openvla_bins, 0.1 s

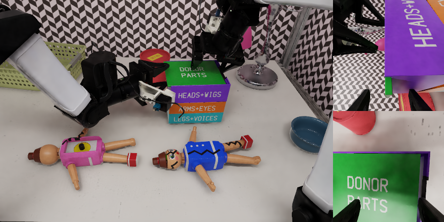R 113 -119 640, -24 47 85, 97 7 24, 81. L -7 -97 644, 79 -35 50, -6 77 63, 51. Camera 480, 3 -76 -65

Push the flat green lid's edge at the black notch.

125 128 128 128 128 128 218 128 128 128 128 128 128 135
